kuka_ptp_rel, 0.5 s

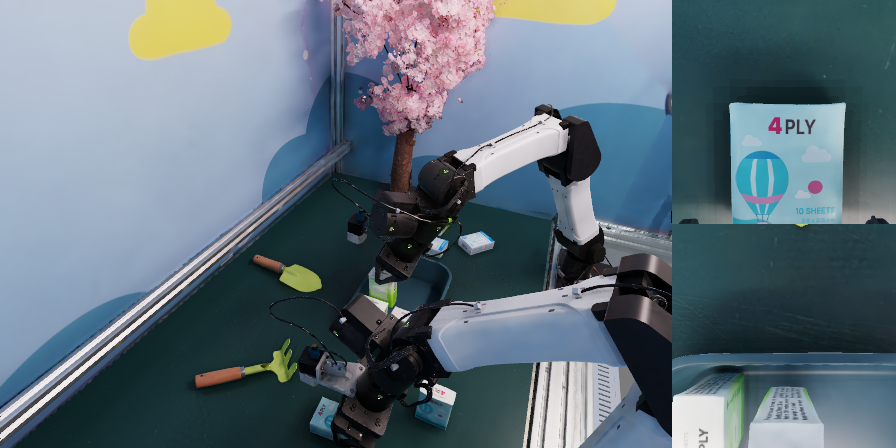R joints 49 121 106 -58 19 44, 360 11 108, 43 -3 -90, 0 -100 3, 19. L joints -9 85 44 -28 -7 -15, 306 272 41, 38 5 -92, 11 -99 -1, 75. Camera 157 611 651, 38 -74 -56, -89 -46 0

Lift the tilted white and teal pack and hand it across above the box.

R: PTP_REL {A1 0.13, A2 0.46, A3 -6.16, A4 5.43, A5 0.11, A6 0.11}
R: GRIP(16.2)
L: PTP_REL {A1 0.07, A2 1.60, A3 -0.37, A4 1.20, A5 -0.01, A6 0.29}
L: GRIP(75.5)
